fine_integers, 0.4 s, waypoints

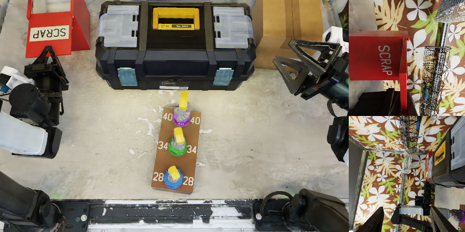R 291 -218 294, 56 82 10, 11 5 -99, 60. L 394 309 152, 99 11 1, -1 1 100, 5. Camera 4 9 721, 35 -2 -94, -1 -100 2
29100,-21839,29406,-14412,3997,-5376,5975,39370,30895,15172,11412,12852,12905,480

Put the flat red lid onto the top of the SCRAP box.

29076,-21826,29435,-14414,3980,-5382,6013,42051,31212,15096,11457,12831,12874,0
